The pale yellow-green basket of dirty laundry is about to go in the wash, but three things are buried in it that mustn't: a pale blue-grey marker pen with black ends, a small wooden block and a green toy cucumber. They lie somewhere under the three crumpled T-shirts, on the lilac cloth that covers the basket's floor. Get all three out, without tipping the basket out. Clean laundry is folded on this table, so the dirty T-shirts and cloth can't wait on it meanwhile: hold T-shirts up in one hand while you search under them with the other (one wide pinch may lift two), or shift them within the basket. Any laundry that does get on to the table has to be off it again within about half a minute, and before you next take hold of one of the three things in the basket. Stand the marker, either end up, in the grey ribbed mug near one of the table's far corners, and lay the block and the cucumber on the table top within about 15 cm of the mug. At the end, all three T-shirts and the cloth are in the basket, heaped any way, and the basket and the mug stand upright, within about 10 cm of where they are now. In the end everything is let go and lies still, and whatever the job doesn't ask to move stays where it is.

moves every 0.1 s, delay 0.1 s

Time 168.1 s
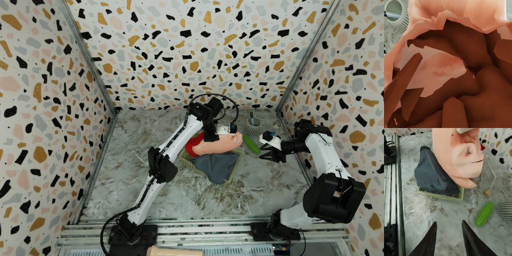C550 R578671356433571520528500596044 L531676378539591512494516401012

L495538503495498509490
L495537503495498508490
L495537503495498508490
L495537503495498509490
L495536503495498509490
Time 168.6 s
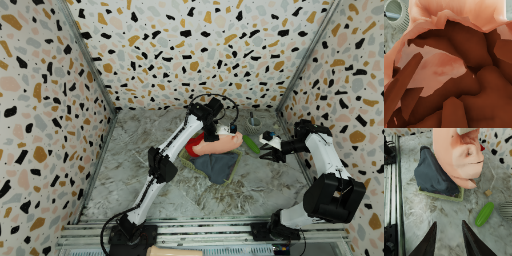C550 R578671356433571520528500596044 L532677378539591512494516401012

L494536503495498509490
L494536502495498509490
L494536502495498509490
L494536502495498509490
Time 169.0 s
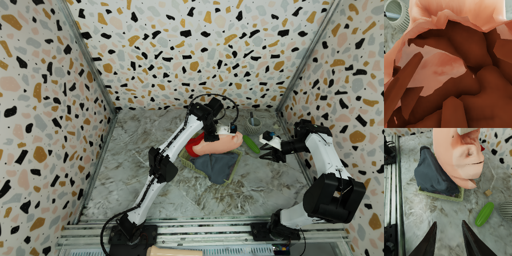C550 R578671356433571520528500596044 L532677379539591512494516401012

L494536502495498509490
L494536502495498509490
L500500500500500500490
hold
hold
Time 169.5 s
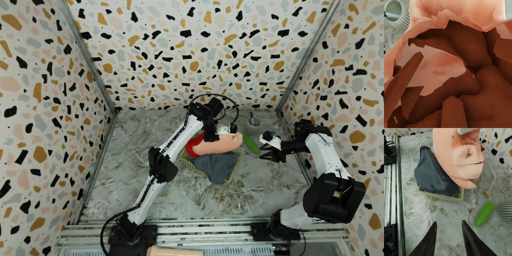C550 R578671356433571520528500596044 L532677378539591512494516401012

hold
L500502500
L500502500
L500502500
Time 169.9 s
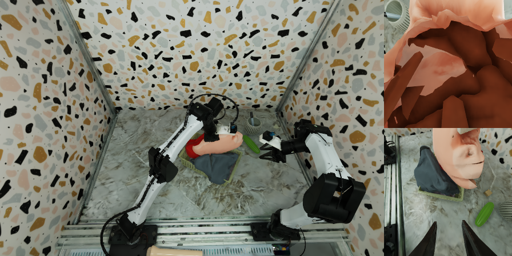C550 R578671356433571520528500596044 L532677378539591512494516401012

L500502500
L500502500
L500502500
L500502501
L500502501
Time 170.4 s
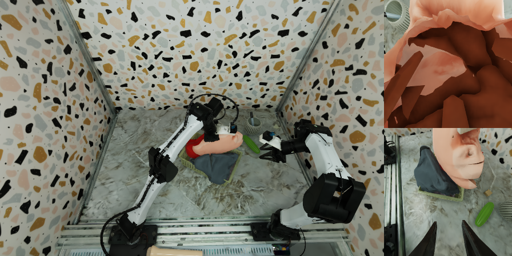C550 R578671356433571520528500596044 L532677378539591512494515401012

hold
L500502501
L500502501
L500502501
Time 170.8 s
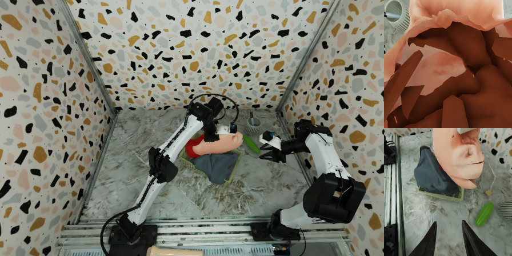C550 R578671356433571520528500596044 L532677378539591512494515401012

L500502501
hold
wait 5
L493497498
L487494496
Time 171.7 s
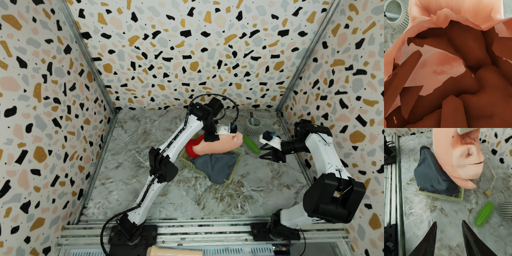C550 R578671356433571520528500596044 L532677378539591512494515401012

L485492496
L483495494500501501490
L481498493
L479499492499502503490
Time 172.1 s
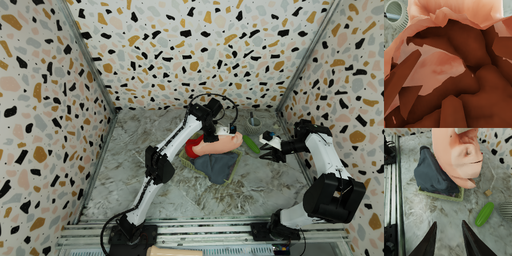C550 R578671356433571520528500596044 L531677378541590513494516402012

L481499493499502503490
L481500494499502504490
L480502494499502504490
L479504493499502505490
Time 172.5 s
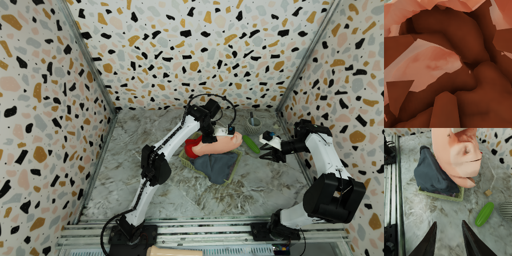C550 R578671356433571520528500596044 L530677377542590512493516402012

L478505492499502506490
L478506492499502506490
L478505493498502507490
L479505493498502507490
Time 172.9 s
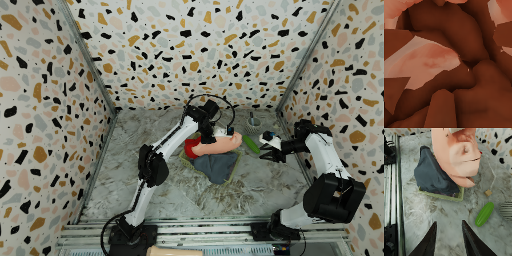C550 R578671356433571520528500596044 L529678377543590513492518402012

L480505493498501507490
L480504493498501507490
L480504493497501506490
L480504493497501506490
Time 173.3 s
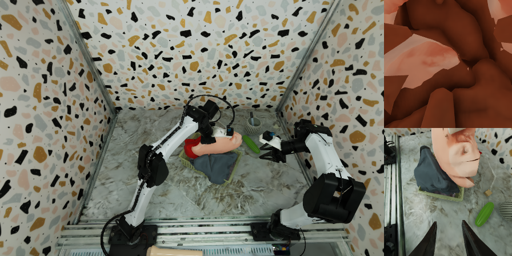C550 R578671356433571520528500596044 L529678377542590513492518402012

L480504493497501506490
L482503493497501506490
L484502493498500506490
L485501493498500505490
